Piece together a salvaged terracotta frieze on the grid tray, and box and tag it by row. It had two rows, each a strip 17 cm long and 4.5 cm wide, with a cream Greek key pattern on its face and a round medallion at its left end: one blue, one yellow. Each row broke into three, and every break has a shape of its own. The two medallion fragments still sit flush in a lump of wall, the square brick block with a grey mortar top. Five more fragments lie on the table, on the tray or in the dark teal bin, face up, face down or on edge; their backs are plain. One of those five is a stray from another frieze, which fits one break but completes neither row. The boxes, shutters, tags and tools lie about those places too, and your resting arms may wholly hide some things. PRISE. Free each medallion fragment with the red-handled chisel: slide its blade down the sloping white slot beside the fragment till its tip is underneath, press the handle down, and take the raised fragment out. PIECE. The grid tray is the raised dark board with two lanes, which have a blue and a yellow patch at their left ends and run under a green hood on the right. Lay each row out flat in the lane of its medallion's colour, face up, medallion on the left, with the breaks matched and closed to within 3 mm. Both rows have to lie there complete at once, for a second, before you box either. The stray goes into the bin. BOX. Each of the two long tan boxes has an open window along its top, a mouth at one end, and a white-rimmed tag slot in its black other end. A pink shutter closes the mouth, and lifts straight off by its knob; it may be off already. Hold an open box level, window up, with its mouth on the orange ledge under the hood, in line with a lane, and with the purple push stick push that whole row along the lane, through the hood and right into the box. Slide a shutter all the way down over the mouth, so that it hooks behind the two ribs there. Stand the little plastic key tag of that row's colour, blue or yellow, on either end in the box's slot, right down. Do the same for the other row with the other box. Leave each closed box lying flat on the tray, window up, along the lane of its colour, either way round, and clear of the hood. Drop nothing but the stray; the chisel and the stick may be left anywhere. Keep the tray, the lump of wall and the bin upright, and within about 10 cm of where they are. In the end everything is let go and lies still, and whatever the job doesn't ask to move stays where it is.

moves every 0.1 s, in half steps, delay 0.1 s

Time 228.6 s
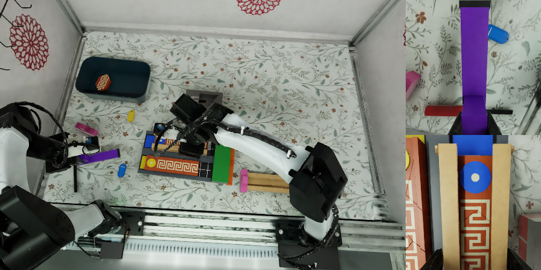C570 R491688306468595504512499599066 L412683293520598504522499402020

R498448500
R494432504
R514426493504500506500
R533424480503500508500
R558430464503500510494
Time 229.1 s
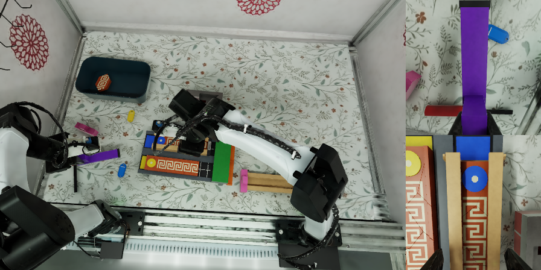C570 R493682306469595504513500599066 L412683293520598504522499402020

R571434455505498514494
R552448463503498514500
R542466465503496516495
R540482463503494518495
R532488468503494516500
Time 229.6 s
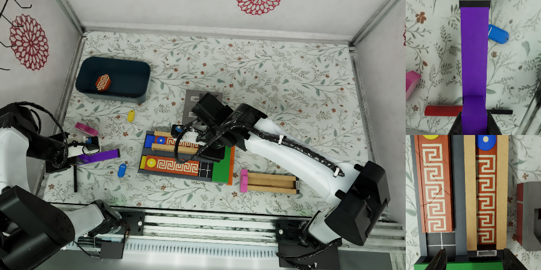C570 R506677299468595505514500599058 L412683293520598504522499402020

R530482470505494520500
R527476476508494524500
R540486465505496522494
R544486463505496522494
R536486468505494522494
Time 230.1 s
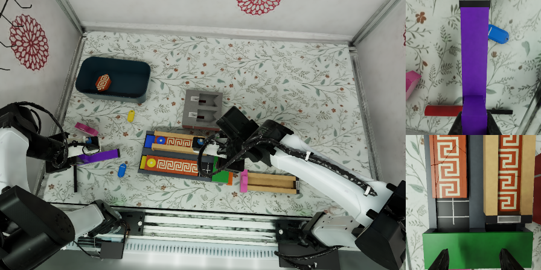C570 R520680291465594504513501599051 L412683293520598504522499402020

R534488470505494522500
R530490472505494520500
R530494470505492520500
R524498472505492520500
R520502475505492518500
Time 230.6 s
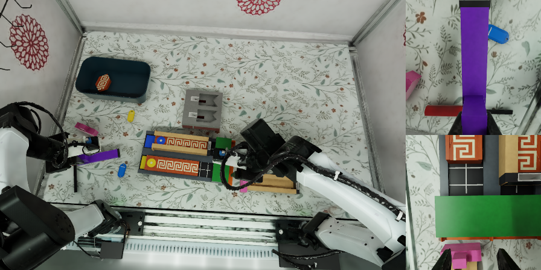C570 R531682285460592504513501599049 L412683293520598504522499402020

R515506479505494518500
R513506481505494518500
R501498490505494516500
R497496492505494516500
R494496494505494516500
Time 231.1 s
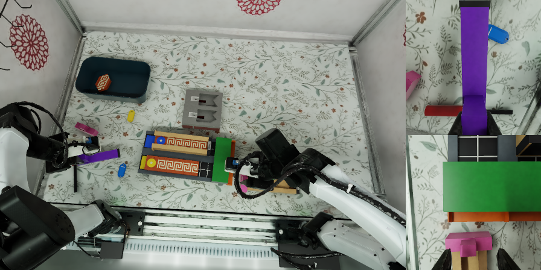C570 R537686281458591504512501599049 L412683293520598504522499402020

R497498492505494514500
R495498492503496514500
R492496495505496514500
R492498495503496514500
R490494497503496512500
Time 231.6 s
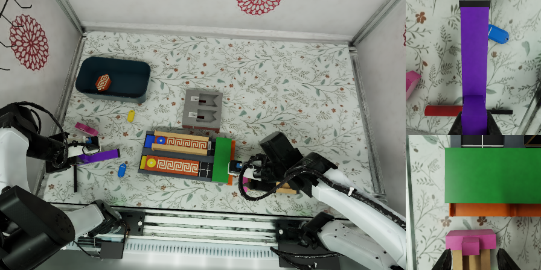C570 R539689279457590504511501599049 L412683293520598504522499402020

R490494499503496514500
R490496497505496514500
R492498497503496512500
R488492497503496512500
R484486501505496512500
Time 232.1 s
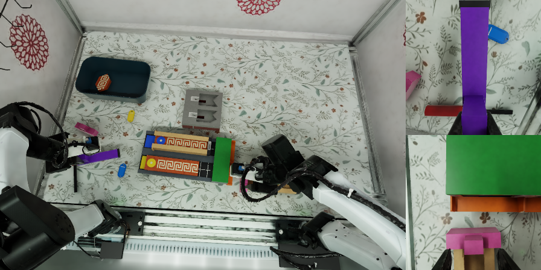C570 R541691279456590504511501599049 L412683293520598504522499402020

R484486501505496512500
R486486499503496512500
R486488499503496510500
R488488499503498510500
R492492499500498506500
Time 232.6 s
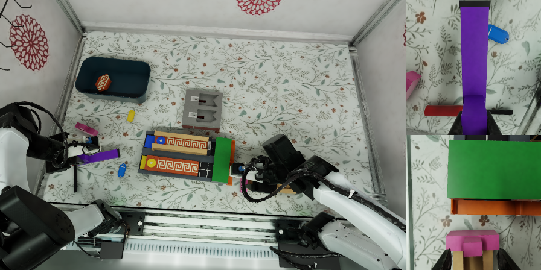C570 R539690279453588505510500600049 L412683293520598504522499402020

R494496498
hold
hold
hold
hold
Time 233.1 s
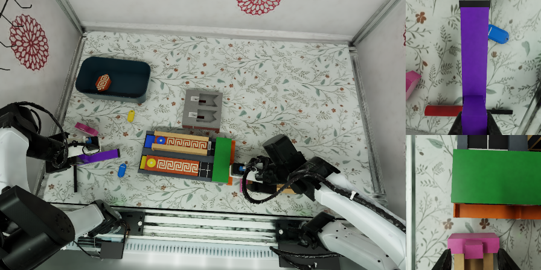C570 R539690279451587505509500600049 L412683293520598504522499402020

R500508502
R502514502
R502520500
R504524498
R504526498500500500500
R504526500
R504526500
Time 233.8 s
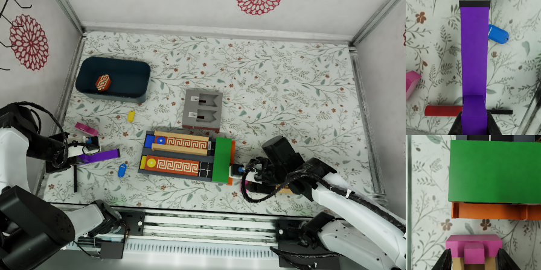C570 R539693278451587504509500600049 L412683293520598504522499402020

R502524502
R502518502
R502510502
R502506502
R502504500
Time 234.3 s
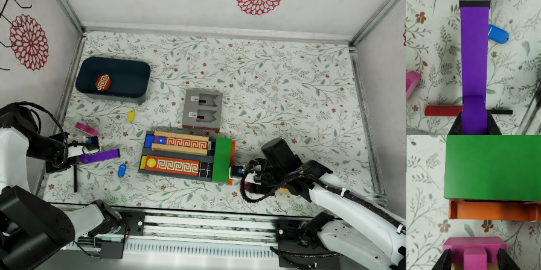C570 R539696279451587505509499600049 L412683293520598504522499402020

R504506500
R504506498
R504506498500500500477
R504504498500500500477
R504502500500500500469
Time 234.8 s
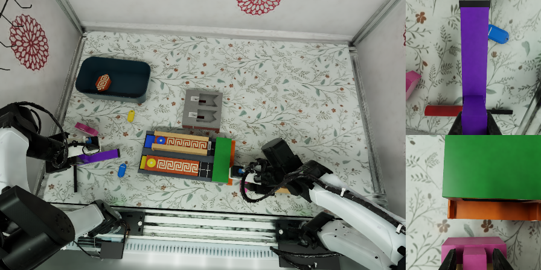C570 R539697278451587505509500600027 L412683293520598504522499402020

R502498502500500500481
R500498500500498500487
R500498500500498500487
R500498500500500500487
hold
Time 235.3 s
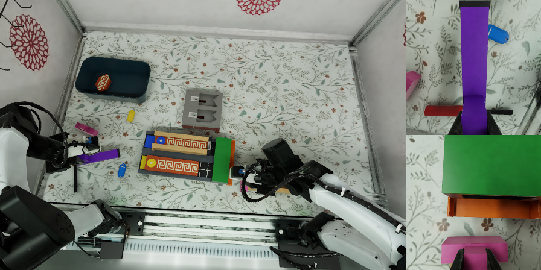C570 R540697279451587505509499600021 L412683293520598504522499402020

R500482498
R498464498
R496448498
R494436502
R496454500
R500474498
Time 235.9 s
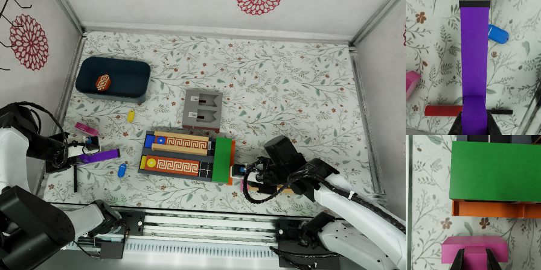C570 R539690279450587506509498600021 L412683293520598504522499402020

R502480494
R500470498
R498460502
R496452504
R487442509
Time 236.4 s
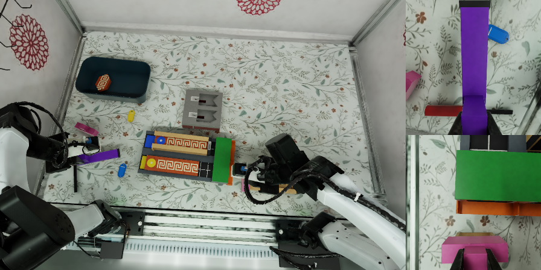C570 R539686279451587504509500600021 L412683293520598504522499402020

R475430512
R452420529
R434420536
R428434539
R432446538498506496490
